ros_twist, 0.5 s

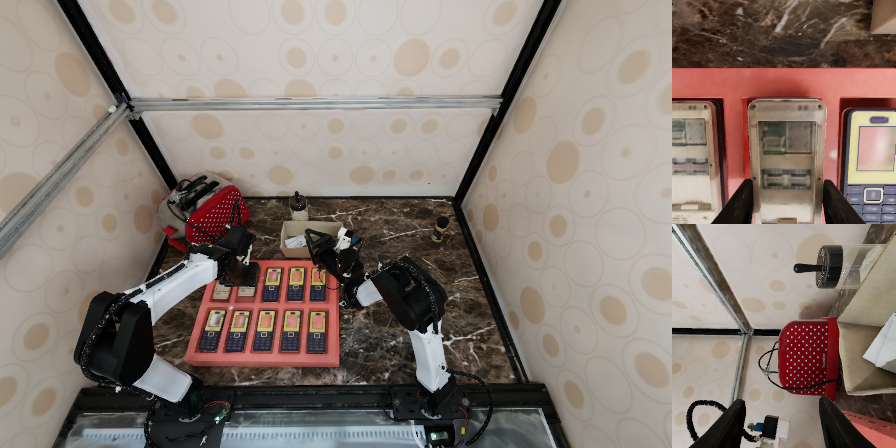R 424 16 159, 77 64 5, 4 3 -100, 56. L 323 208 86, 32 -1 -95, -2 -100 1, 47. Camera -129 -55 885, 64 -1 -77, -1 -100 0

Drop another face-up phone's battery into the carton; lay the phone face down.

right_twist: {linear: {x: 0.000, y: 0.001, z: -0.001}, angular: {x: 0.00, y: 0.00, z: -0.01}}
right_gripper: {position: 0.056}
left_twist: {linear: {x: -0.002, y: 0.003, z: 0.000}, angular: {x: 0.00, y: 0.00, z: 0.00}}
left_gripper: {position: 0.036}
